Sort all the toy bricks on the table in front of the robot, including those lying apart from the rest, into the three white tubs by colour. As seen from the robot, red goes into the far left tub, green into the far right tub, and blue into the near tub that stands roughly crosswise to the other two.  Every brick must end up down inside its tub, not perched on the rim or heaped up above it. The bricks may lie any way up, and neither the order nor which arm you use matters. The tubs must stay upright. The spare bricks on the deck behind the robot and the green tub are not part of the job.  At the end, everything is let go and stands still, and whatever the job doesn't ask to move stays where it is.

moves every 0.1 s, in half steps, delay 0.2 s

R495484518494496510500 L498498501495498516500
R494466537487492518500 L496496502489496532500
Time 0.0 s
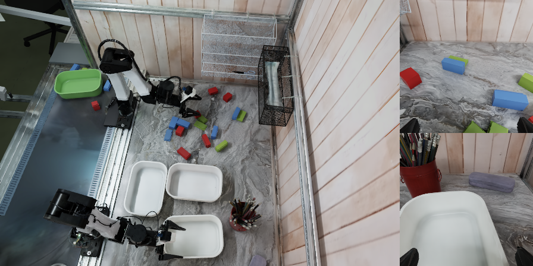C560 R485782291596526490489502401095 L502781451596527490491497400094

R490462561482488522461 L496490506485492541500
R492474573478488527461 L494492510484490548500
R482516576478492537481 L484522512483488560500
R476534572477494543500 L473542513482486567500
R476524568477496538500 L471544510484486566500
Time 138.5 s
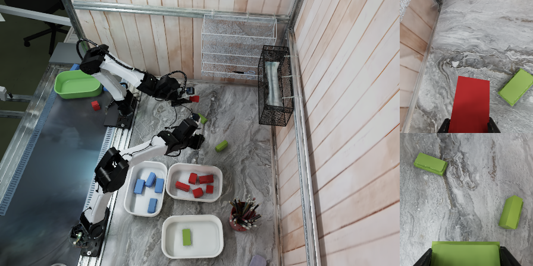C560 R498782406542574552587484453062 L489781462574562526500538408033

R526446427493492477490 L473456433523530515490
R526450427492492479490 L473462433523532515490
R524454426490492480490 L477466431521532514490
R524456426490490480490 L481468427521532514490
R521458425490490480490 L489472423518534513490
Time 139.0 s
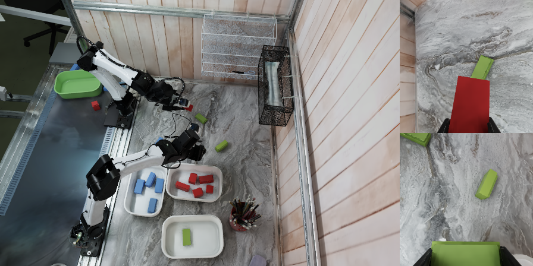C560 R499779388545577546587475457062 L482774446570569516472548417033

R521458425488490481490 L494478420518534513490
R521460425488490481490 L498482419518536513490
R523460424488490481490 L499484413516538514490
R522464422487490482490 L504488409513540513490
R524466421485490483490 L507490405512542514490
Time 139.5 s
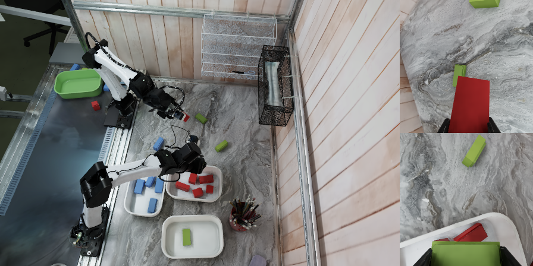C560 R499778370545581538588469463062 L479770430565576507447551432033

R522466422485490483490 L509494402510544515490
R521468420483490484490 L513496400509546513490
R522470418483490484490 L512496398508546512490
R523472415481490485490 L510498399508548512490
R522474413481490485490 L511498396507550510490
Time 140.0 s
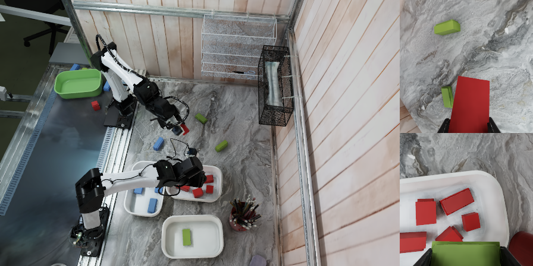C560 R499777353544585530589464471062 L480769413555583497426548454033

R522474413479490486490 L511498396507550510490
R522474413479490486490 L510498394504550509490
R522474413478490487490 L508498394504552509490
R521476412478490487490 L506502394504552507490
R521480412477490489490 L506504394504552507490
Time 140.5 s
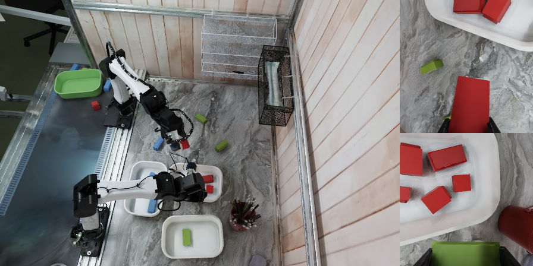C560 R499777335543588521590461480062 L482769395545588487412542480033

R522492413476490492490 L505516397504552509490
R523502415475490495490 L504526400505554511490
R525522425475488499490 L500546411508554512490
R525542434476488505490 L498562420510554515490
R526566449478488511490 L494572438510544515490
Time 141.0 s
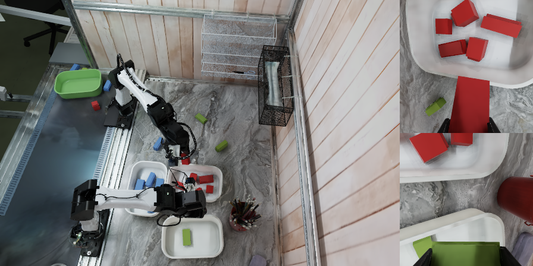C560 R498778318541591510591461489062 L485771377534592479407537509033

R528572462480490514490 L492570453509532513490
R530560470483490511490 L490562467508522512490
R533534477487494502490 L494540470504514507490
R535522480490496498490 L496532473503510505490
R535518485492498497490 L496528478500508504490
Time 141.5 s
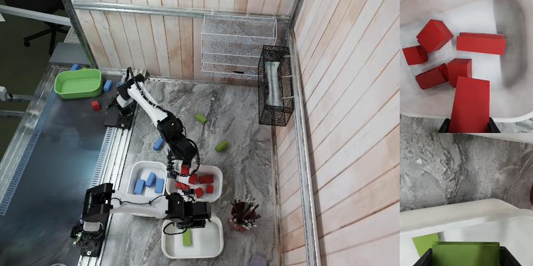C560 R496792311527596502596473499062 L485784370520596481408525530033

R536524487493498499490 L496528479502506504490
R532524488 L495530480502504504490
R530520489495498498490 L495528480
R531514491496498497490 L495526480499504503490
R533516490 L497524481499504503490
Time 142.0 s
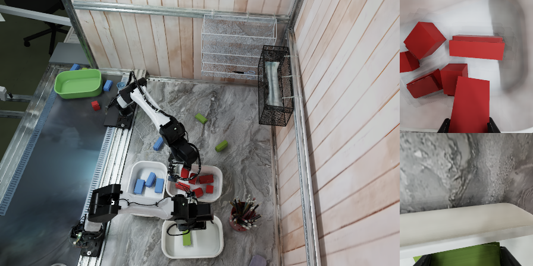C560 R497797310522597500597478502062 L485788369517597483408522533033

R533516490496498497490 L497528481502504504490
R531514491 L497526481
R532508493 L497520481
R531502491497500495490 L496514484
R531502491499500494514 L496510482498504501514
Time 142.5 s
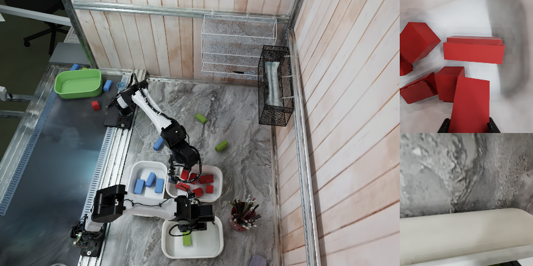C560 R497800309519598499598481503062 L485791369515598485408520533033

R531502491499500494510 L496512482498504501510
R530502494499500494507 L497512481497504499507
R530502494499500494500 L497512486
R526502494499500494500 L498508487
R518500496499500494500 L503504492
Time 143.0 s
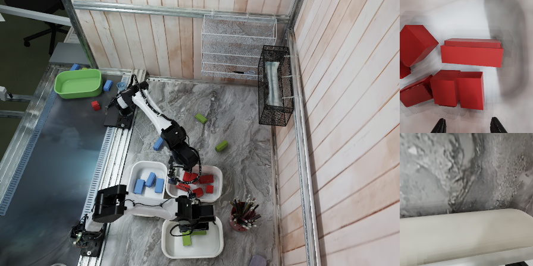C560 R498800309520598498598481503072 L484792368515598485408519534043

R512498496 L503504496
R510496497 L502504499
R505498497
L499504503
L497504504
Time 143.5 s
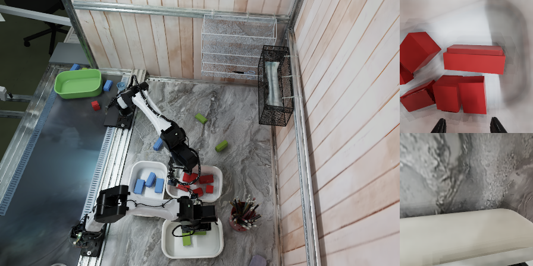C560 R500801309522598498598478503072 L485792367516597483409521535043

L497504504
L497504504
hold
hold
hold
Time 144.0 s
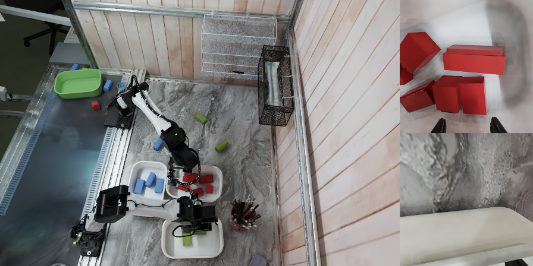C560 R501800309523597498597478503072 L484792367516597483409521535043

R498462501500500491500 L501464502494498496500
R501424502500500482500 L502426504486500489500
R501396502505504473500 L504414513482488491500
R499376503510510466500 L509404522478476491500
R495394503513510471500 L512410519479472493500
R496406506518514473476 L516428532481462498540
R497414513522516473476 L519444538483458502540
R497422517523514475488 L515454539484460504526
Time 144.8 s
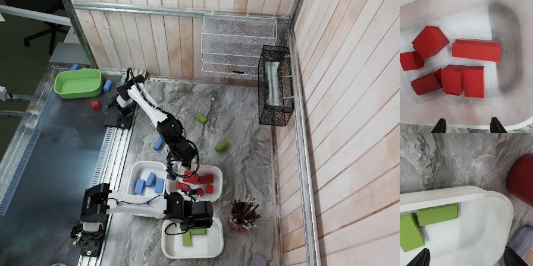C560 R502783308538593499593462500066 L484784369519596479407524527052

R502412530526514471500 L516452546484456504507
R507408541528514471500 L516450550482452504500
R507428537524512477500 L514452538483460502500
R511448557526512480500 L516456541484456504500
R515462580530510483500 L516460546485452505500
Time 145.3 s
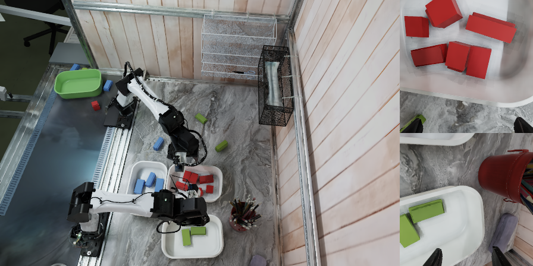C560 R502770310550587505586451488049 L486782378519596480402520503088

R519468598533512486500 L517462556486446507500
R520470604536512487500 L519462564486442507500
R523474600537514489500 L517462565486440507500
R526478598538516490500 L513464567486440507500
R531480598538516490500 L512468565487440509500
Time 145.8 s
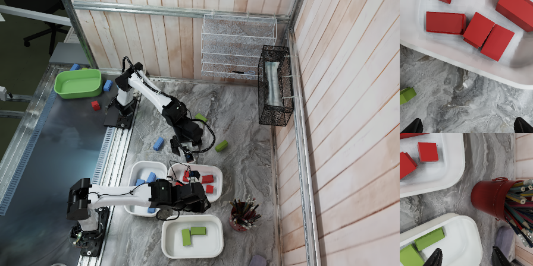C560 R504767324555583513583449477049 L489780388519596481404514474088

R534480599538516490500 L511468568487440509500
R536472600538516490500 L510468566488440508500
R537468602539516489500 L509470567488442508500
R537466602539516489500 L509470567488442508500
R534468604539514489500 L510470569490440507500
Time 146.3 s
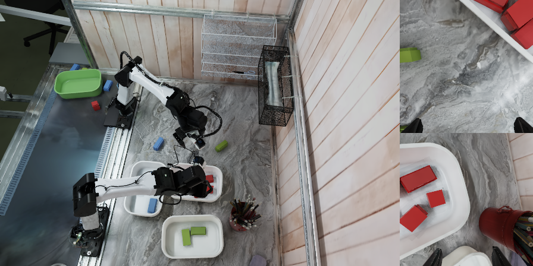C560 R507768342556580522580454463049 L492780401519597483419506442088

R534470604538514490500 L510472569490440507500
R535468603538514490500 L507472568490440507500
R535466603538516492500 L507472568492440506500
R535464601538516492500 L507472568492440506500
R535464601538516492500 L507472568492440506500
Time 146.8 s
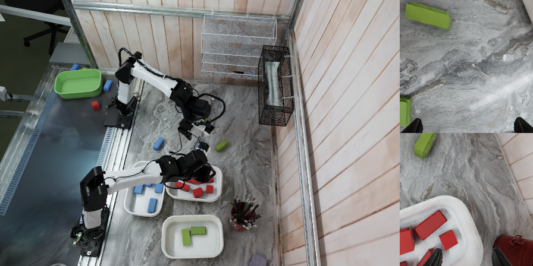C560 R511768360558575531577461450049 L496780413518597486444498417088

R535464601536516491500 L506472571494440505500
R535464601537516493500 L506472571494440505500
R535464601537516493500 L505472569493440504500
R533472598535514494500 L505472569495440503500
R532482596534514497500 L505472569495440503500
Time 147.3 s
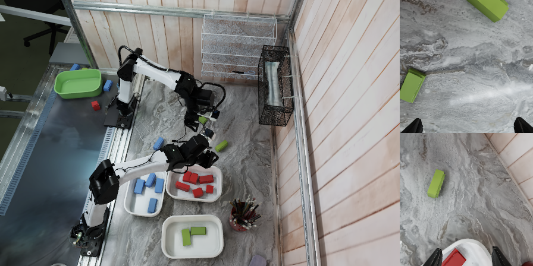C560 R515768378560570539574471439049 L499780426517598489476493403088

R528500589531514500500 L505478569496440504500
R527514581529516504500 L506482571497438504500
R522530567526516507500 L508490565498440505500
R522538558524516508500 L509500563500440509500
R519542547522516509500 L508514556502440513500
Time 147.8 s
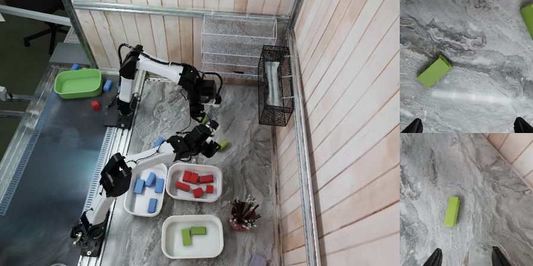C560 R518775394559569543571482431049 L501780438516598492512490401088

R517542539522516509500 L509526554503440514500
R515514530519512502500 L504518540503456510500
R514504529519510497500 L503520534505456511500
R514500529521508494500 L503522530505454511500
R514494529521506492500 L503518525505462511500
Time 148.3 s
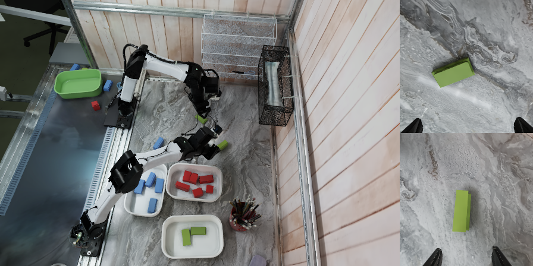C560 R519790398554573541566493425049 L502785446510599494542491410088

R508510525519504493500 L502520526505462511500
R504518522516504496500 L503514523506464508500
R504518521516502496500 L504512521508466507500
R504512521513502496500 L503512519508472507500
R503506519513500494500 L503508519508478507500
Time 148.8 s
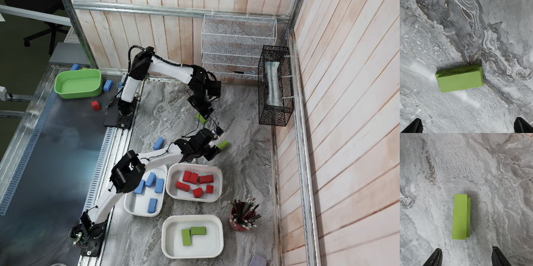C560 R521792399557570543563497422049 L502792447504600496560494420088

R503502519513500494500 L502506517507482505500
R503500519511500495500 L504500516508486503500
R503500519511500495500 L502502517508490503500
R503500519509500496500 L504504516508492503500
R503500519509500496500 L504504516506494504500
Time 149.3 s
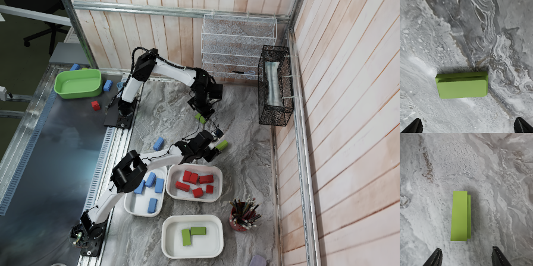C560 R521795399557570543562498421049 L502796448500600497567498426088

R502498517509500496500 L504500516508494503500
R500496518509498496500 L505494515507494501500
R500492518509498496500 L505488515506494499500
R500492518509498496500 L505488515506494499500
R499492516509500496500 L504490516506494499500
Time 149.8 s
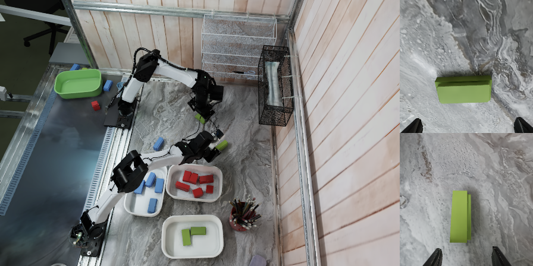C560 R521797399557569543562498421049 L502798448498600497567499426088

R499494516507500496500 L504490516506494499500
R499494512505498497500 L503492514506496499500
R502492508 L498494510
R502494504 L496496504
L495498503
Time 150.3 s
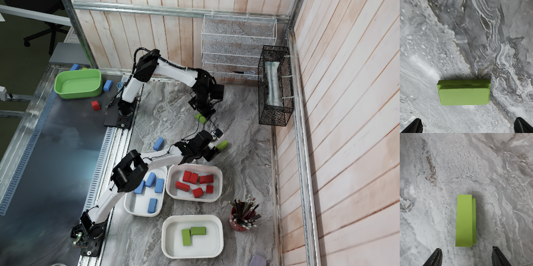C560 R521796401558567546562499422049 L503797449500600499569500427088

L496498500
hold
hold
hold
R513512509 L499510498500498500500
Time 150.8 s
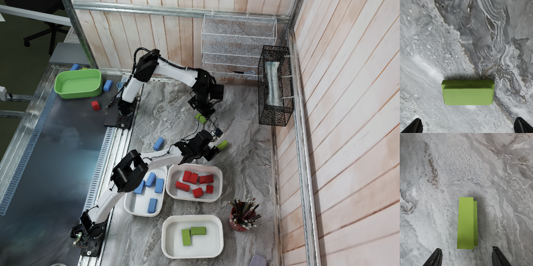C560 R521796402558566547562500422049 L502797450499600501569501428088

R525526519 L499520498
R525524519 L499520498500496500500
R524524517 L499528498
R521516516 L497532499
R525508519 L497536499
R519508515 L496534497
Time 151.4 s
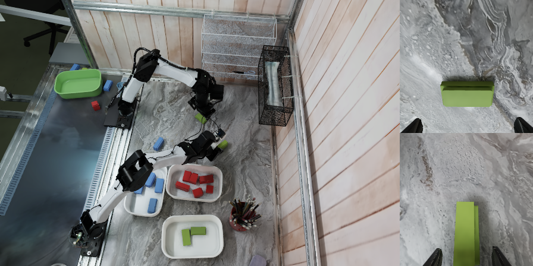C560 R525801404558567546562500422049 L503798450499600500570501429088

R512512510 L499534498
R509512509 L499534498
R510510511 L499536498
R509506509 L496536497
R509506509 L497536499
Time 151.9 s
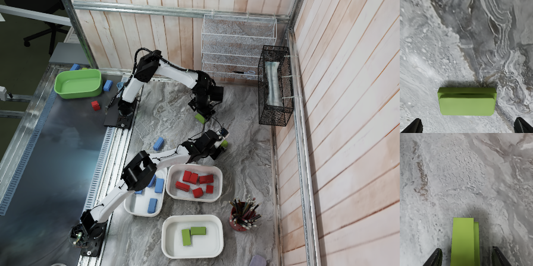C560 R528804407559566547562500422049 L503801450499600500570501429088

R507508510 L497536499
R506506508 L497530499
R502504504 L497526499
L496520497
R499498503 L496518497
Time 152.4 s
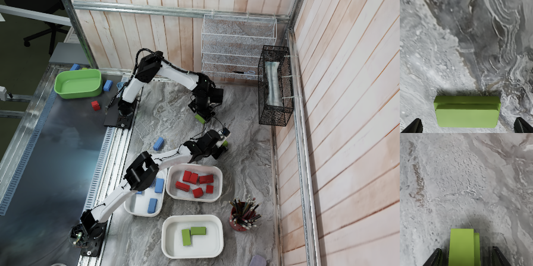C560 R530806408559566547562500422049 L503804450499600500571501429088

R499496503 L495520498
R499496503 L495518498
R499496503 L495516498
L497510499
hold
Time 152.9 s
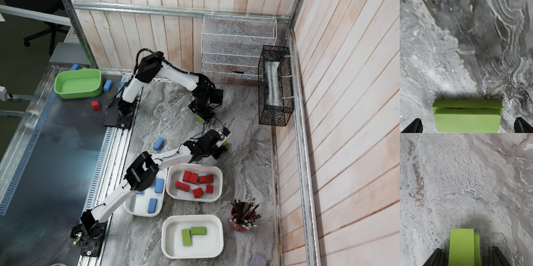C560 R530805408559566547562500422049 L502806450499600500571501429088

R498504501
hold
hold
hold
hold
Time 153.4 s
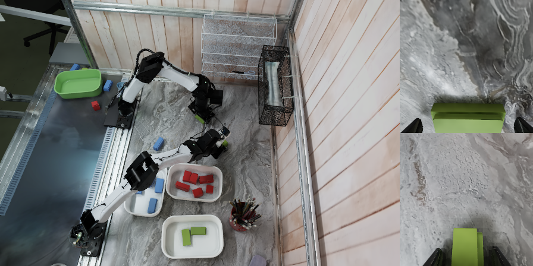C560 R530806409558567546563500422049 L502807450499600501571501429088

hold
R500498500502502499461 L500500500498500501460
R500498500502502499461 L500500500498500501460
R500498500502502499480 L499500498498500501480
R500498500502500499487 L499500498500502500487
R502498499499500498487 L499500498498502501487
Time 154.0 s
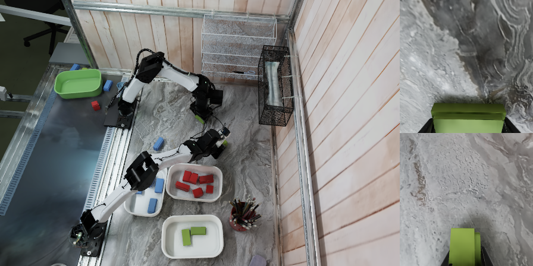C560 R530806409558567546562500422023 L502807450499600501571501429062

R502498499499500498487 L499500498498500501487
R501460497 L500472487499500494490
R500424496 L499446476498500487490
R499396489504500494490 L498440461497510486490
R498368483509500487490 L500438446497518486490
R500362482512502483490 L501446448498520487490
R501360475514504484490 L498460447497530490490
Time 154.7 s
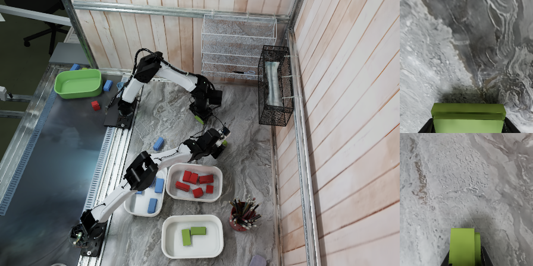C560 R529804408557568546562501422023 L502804447501600500569499428062

R503366470517508485490 L500460442497540490490
R497380454516512492490 L503458434499550489490
R496384442517514494490 L504456427499556489490
R497386430517516494490 L509456424499558489490
R493390423516516496490 L509460428499558489490
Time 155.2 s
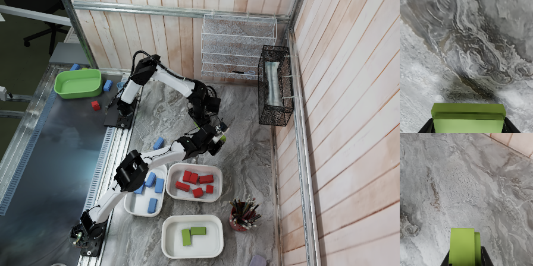C560 R526786404561563548560502420023 L500802435502600500552499415062

R490400420514516497490 L507470429498556492490
R487410419513514498490 L503480429500556496490
R481424416510514502490 L503488429501558497490
R480434414509514505490 L500492428501558497490
R475444410507514505490 L499500431502558499490
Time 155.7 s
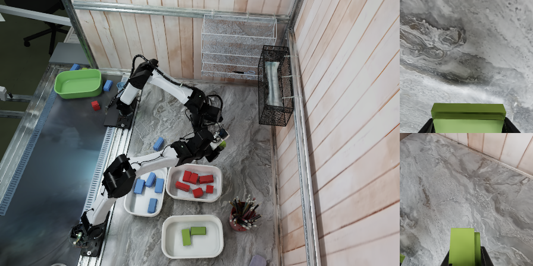C560 R524774390566561545551508414023 L501798421506600498520497402062

R472452407506514508490 L499504436503556501490
R467462407504514512490 L504514449504550503490
R467466407504514512490 L503520461504546504490
R465474408502514513490 L503522479503534505490
R463480407500514513490 L503520487502524504490
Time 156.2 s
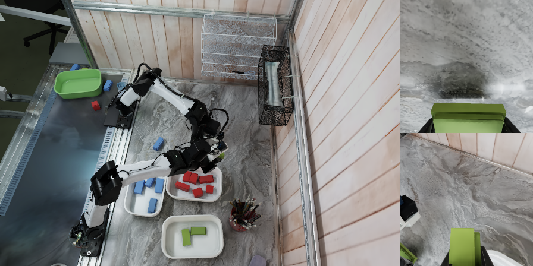C560 R521767373567562540542512410023 L500801409503600499487499401062

R463482407501514515490 L503514492502516504490
R462484405499514516490 L505510493501510502490
R460486406499516516490 L507502492500508500490
R457488405498516514490 L507498492499506498490
R457490408498514514490 L506498490499506498490
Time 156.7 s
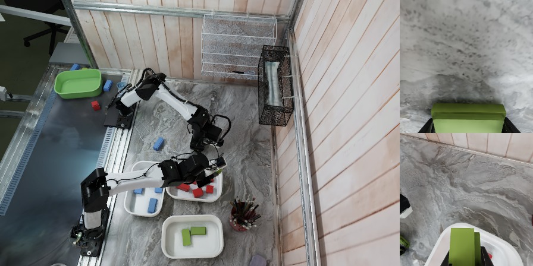C560 R516766355566568532531515406023 L499806408498600501477501403062

R457492408496514515490 L506498490
R457492408496516515490 L507498492
R456494410496514515490 L506498490
R453494409496514515490 L505498493
R454494407495514516490 L504498494
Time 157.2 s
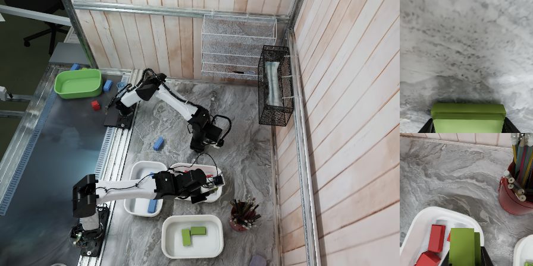C560 R512765337564573523518515403023 L499806408498600501476501403062

R453496409495514516490 L503498496
R452500412493514517490 L503498496
R450502413493514517490
R450504413493514517490
R456522417493514521490
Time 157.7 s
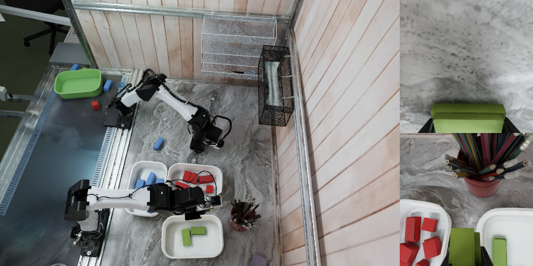C560 R507765319561578514504515401023 L500806407498600501474501403062

R461540421492514524490
R467552429492514529490
R477574440492514533490
R485592452494514538490
R491590460494516538490
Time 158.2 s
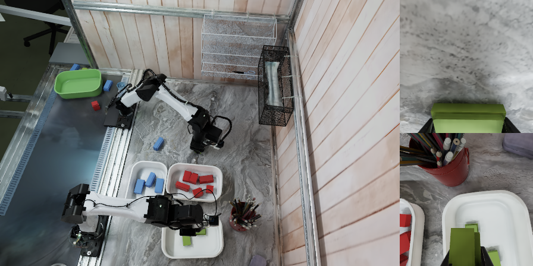C560 R503769304554584505491512401023 L500806407498600501474501403062

R497582466495514534490
R499572471495514531490
R497564475498512528490
R492544479497510521490
R489534483498508519490
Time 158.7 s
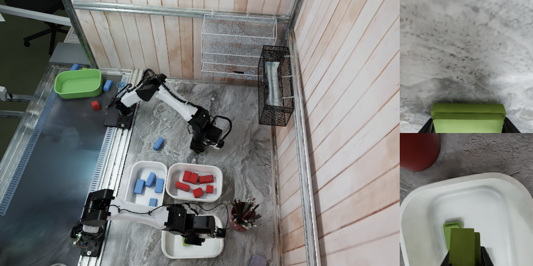C560 R505787299536593500482507402023 L500806407498600501474501403062

R490528485499506516490
R491526487499504516490
R487528487499504516490
R485526487499502516490
R488522488499502516490
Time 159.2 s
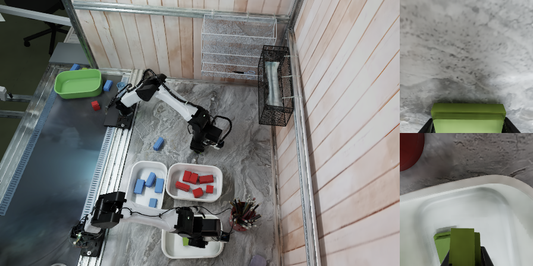C560 R506794298530595499479505402023 L500806407498600501474501403062

R488516488500502513490
R485516487500502513490
R483518488500502513490
R484518490500502513490
R484516490500502513490
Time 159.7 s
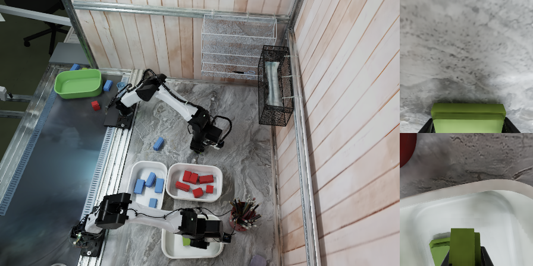C560 R507798297527596499479505402023 L500806407498600501474501403062

R482510491499502512490
R482506491499502512514 L500500500500500500517
R482504491498502510510 L500502500500500500517
R482504491498502510507 L500500500500500500513
R481504489499502512500
